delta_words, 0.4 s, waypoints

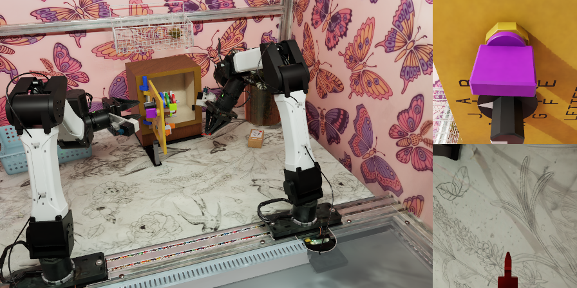R -25 600 1103, -49 86 -17, 65 48 59, 13. L -245 504 1064, 81 -1 59, 0 100 1, 42. Camera 715, 0 51 86, 100 0 0

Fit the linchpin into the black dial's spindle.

R left 13 up 36 near 10 tipnear 18 cw 15 tipright 1 close 13 L right 0 tipaway 0 open 1
